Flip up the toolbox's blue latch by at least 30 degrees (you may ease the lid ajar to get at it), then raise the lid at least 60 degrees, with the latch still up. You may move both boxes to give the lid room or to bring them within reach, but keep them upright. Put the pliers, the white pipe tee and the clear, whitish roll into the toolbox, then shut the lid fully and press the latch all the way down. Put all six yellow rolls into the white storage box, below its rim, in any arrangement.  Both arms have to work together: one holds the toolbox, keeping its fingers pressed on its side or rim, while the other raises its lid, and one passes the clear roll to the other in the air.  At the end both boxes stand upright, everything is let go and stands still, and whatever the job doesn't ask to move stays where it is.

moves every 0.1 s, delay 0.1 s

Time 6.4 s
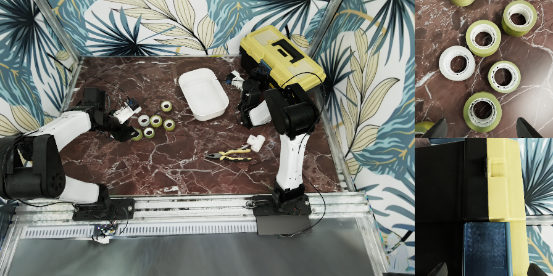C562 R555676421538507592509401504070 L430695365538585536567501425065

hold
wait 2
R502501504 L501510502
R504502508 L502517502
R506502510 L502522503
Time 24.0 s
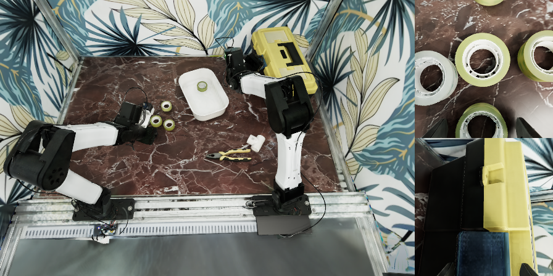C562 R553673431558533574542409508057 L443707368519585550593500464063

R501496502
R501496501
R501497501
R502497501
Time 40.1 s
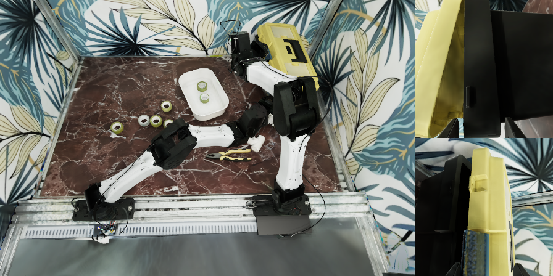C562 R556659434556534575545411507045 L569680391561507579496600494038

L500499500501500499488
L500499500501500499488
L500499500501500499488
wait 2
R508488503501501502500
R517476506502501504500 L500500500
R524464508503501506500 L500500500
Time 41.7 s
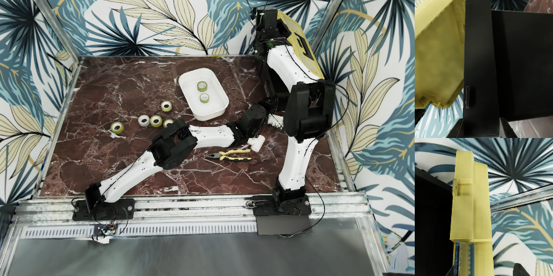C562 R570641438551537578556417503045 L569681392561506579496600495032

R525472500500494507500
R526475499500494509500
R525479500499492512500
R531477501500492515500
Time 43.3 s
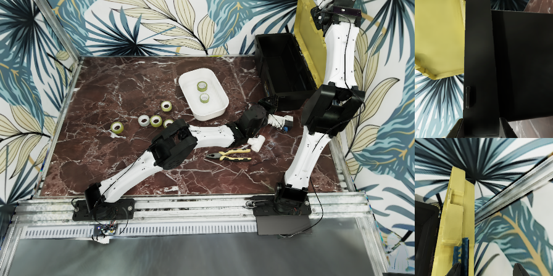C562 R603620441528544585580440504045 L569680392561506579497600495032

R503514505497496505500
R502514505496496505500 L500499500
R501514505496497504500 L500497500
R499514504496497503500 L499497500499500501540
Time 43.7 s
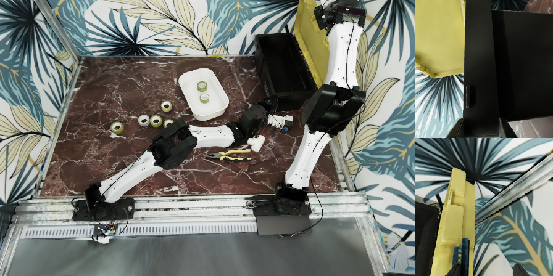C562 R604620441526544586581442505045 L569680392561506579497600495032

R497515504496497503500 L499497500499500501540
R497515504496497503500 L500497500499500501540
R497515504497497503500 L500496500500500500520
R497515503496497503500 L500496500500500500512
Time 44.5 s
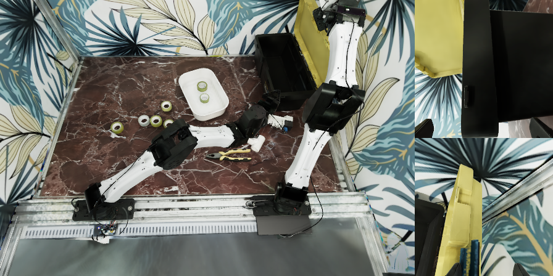C562 R604624442523548585583445509045 L569681391561506579496600495089

L500496500
L500496500
L500496500
R500498500 L500496500
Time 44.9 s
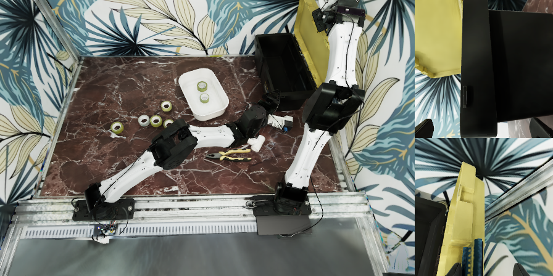C562 R604624442522549585583445509045 L569681391561507579496600495089

R500497500 L500495500
R500497500 L500495500
R500498500 L500495500
L500495500
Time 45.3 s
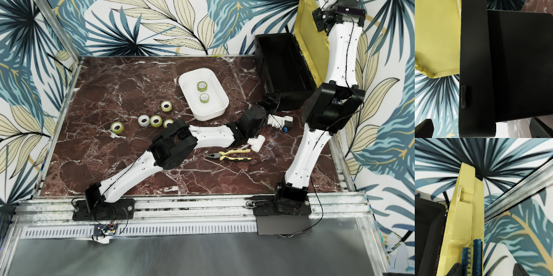C562 R604624442522548585583445509045 L568681391561507579496600495089

L500495500
L500495500
L500495501
L500496500
L500497500
hold
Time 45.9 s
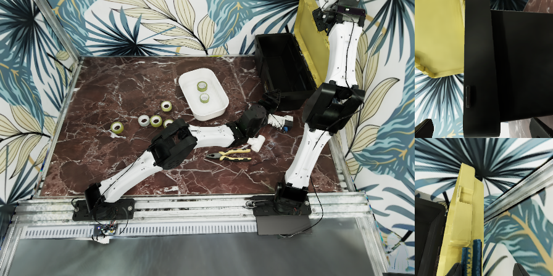C562 R604624442522548585583445509045 L568680391561506579496600495089

hold
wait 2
R495495488 L498495498
R489490477 L497489496
R484484466500501501500 L494486493
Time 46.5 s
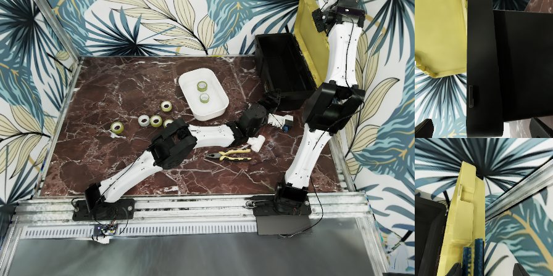C562 R604626442522550584583446510045 L568679391561506579496600495089

R482471460503502502500 L492486491
R479473459502503505500 L490491489
R478481461500504509500 L489496485
R478494462498505512500 L489495482
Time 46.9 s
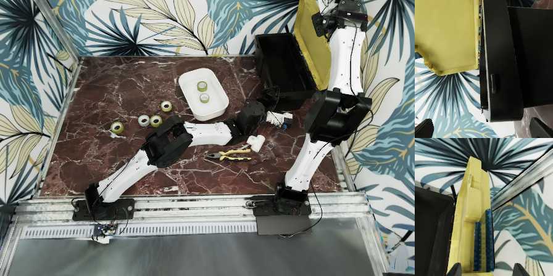C562 R599621431522550584585448508045 L565674390561507579495600495089

R478505462495505514500 L488491480
R476514462494505515500 L488477480
R476514462494506515500 L488465481501499497500
R477515464495506514500 L486457482499499496500
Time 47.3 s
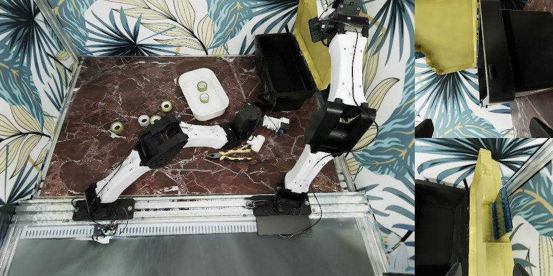C562 R594623421520556580591460505045 L561672384562509578493600493089

R478515467495506512500 L484457483496500497500
R483512474497505510500 L486472486494500499500
R483515474496505510500 L478493493487500500500
R482518472496506511500 L471512498480500501500
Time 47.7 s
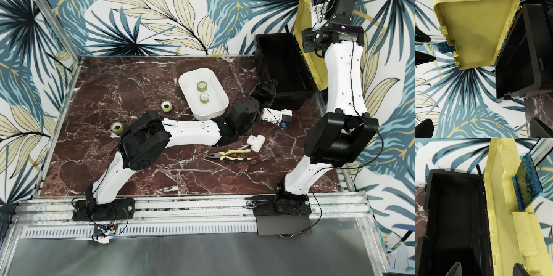C562 R588628412517562576596471502045 L556653379562505578501600492089

R480520470495506511500 L463528503475498502500
R480519471495506511500 L459528507475497501500
R485513476496505509500 L464526509479497500500
R486515477496505508500 L464527508480496499500
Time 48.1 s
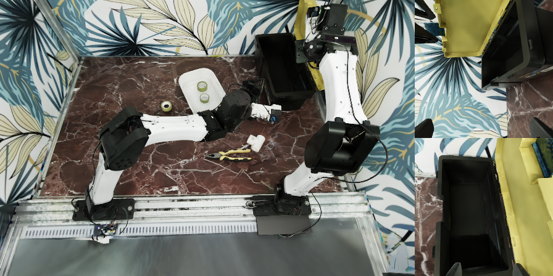C562 R582635405514568572598481499045 L545654379560520578503596473089

R486517476495505508500 L465529507479496499500
R485516477495504507500 L468528505481496499500
R485516476495505508500 L465526507481494498500
R485517475495505508500 L463525507480493497500
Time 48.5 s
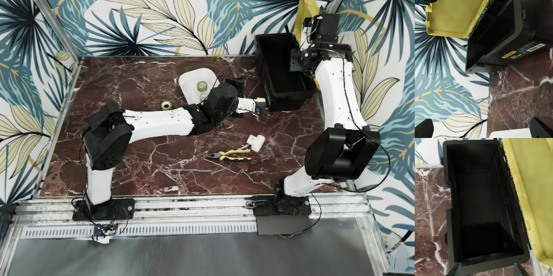C562 R579641400512572568599489495045 L533657382556531577509590457089

R487516476495505507500 L467525505482494498500
R486517475494505507500 L465524506481493498500
R485519474494506507500 L463525506480492497500
R487517476494505506500 L469525504482493498500
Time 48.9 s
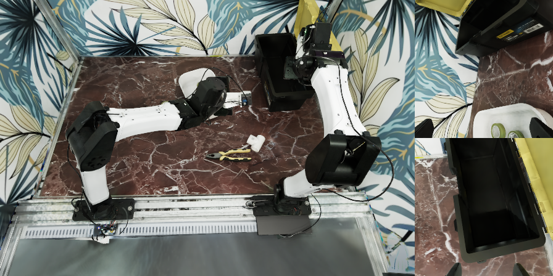C562 R574647394509576564599496490045 L521660385551540576517582445089

R486518475493505506500 L467525505482492497475
R486519474493506507500 L465526504480491497475
R488516476494505505500 L472525502483492498486
R487518473493505506500 L468525504482490497500
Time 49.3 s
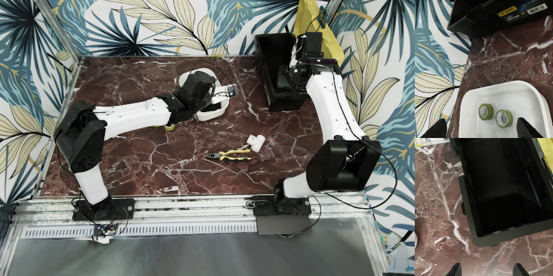C562 R570654389507581559599502486045 L509662387546549574528571435065

R486519472492506506500 L466526503481489496500
R488516476493504505500 L473526501484492498500
R487519474492505504535 L468526503483490497500
R486521472492505504535 L467527503482488496500
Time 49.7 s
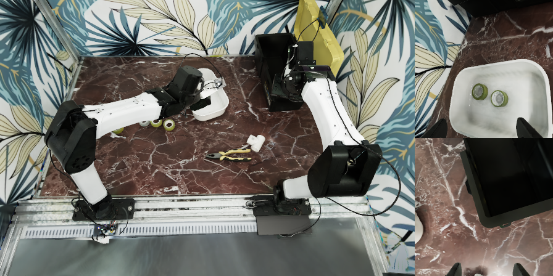C562 R566659383505584553598507481052 L499665390540556572540560431064

R488517475493504503519 L474525500485491497500
R489518473492505504500 L469526503485489497500
R488519472491505504500 L468528502483488496500
R490517475492504503500 L474525501486490497500
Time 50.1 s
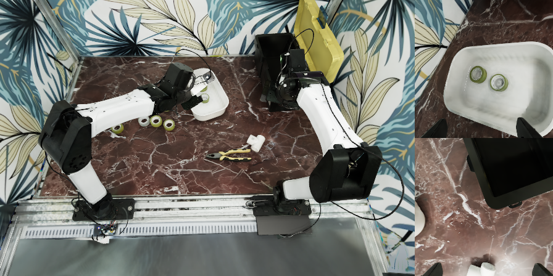C562 R562665377503588548597510477079 L490668392535563569551549429064

R489519473491504502500 L470527503485488496500
R488520472491505502500 L469529502484487495500
R491517475492503501500 L475526500486490496500
R491519473491504501500 L471529503486488496500
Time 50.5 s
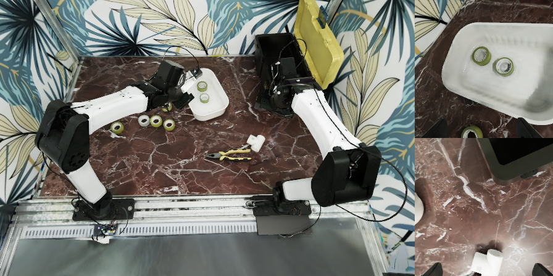C562 R557671371501591541596511473079 L480672394530569566564537433064

R490521472491505501500 L470531503485486495500
R491518475492504501500 L477528501487489496500
R492521474491505500500 L473533502486487496500
R492522475490506500500 L474539502485487495500
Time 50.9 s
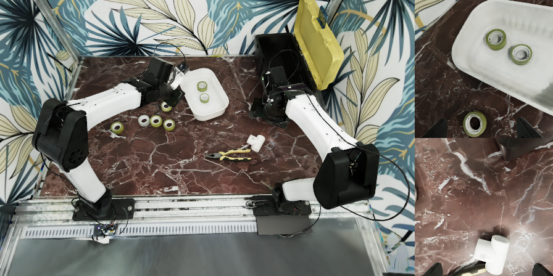C562 R553677366500594534594511469079 L471675397525572564575527440064

R494519477491504499500 L479538500486489496500
R496520480491505499500 L479541502485489496500
R498520483491506498500 L484544500485490497500
R498522483490506498500 L484546500484490497500
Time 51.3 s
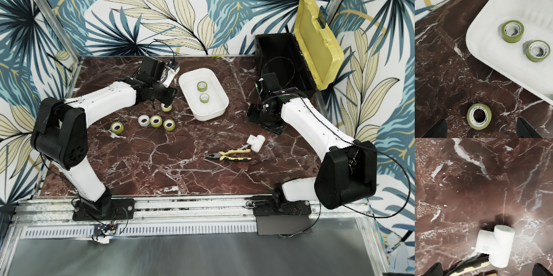C562 R550682361501596528593510464079 L464679399523575562584517449064

R499517485492504498500 L487541499486492498500
R501513487493504498500 L491537499487493498500
R501512488494504497500 L494534499489495498500
R501512489494503497500 L496533499489495498500
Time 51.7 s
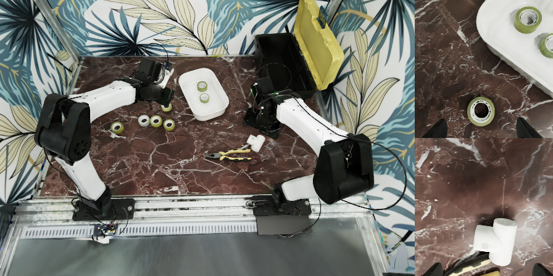C562 R549687359502597523591508459079 L460685400520579557589509456064

R502512488494503497500 L496531500490496499500
R503511489494503497500 L496529500491496499500
R503511489494502497500 L496528501491496499500
R502511488494502497500 L496527502491496499500
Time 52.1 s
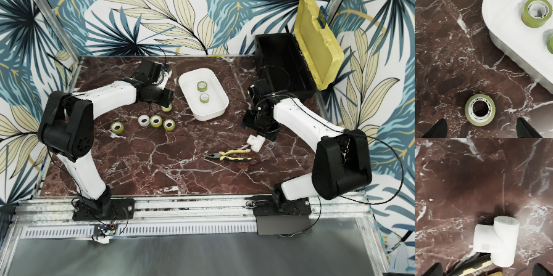C562 R548690358503598520589507456079 L459689400520581554592504460064

R503509488494501497500 L497525502492497499500
R503506489495501497500 L499522500493498500500
R504505490495500497500 L500519499494500501500
R504504490496499497500 L500518499495500501500
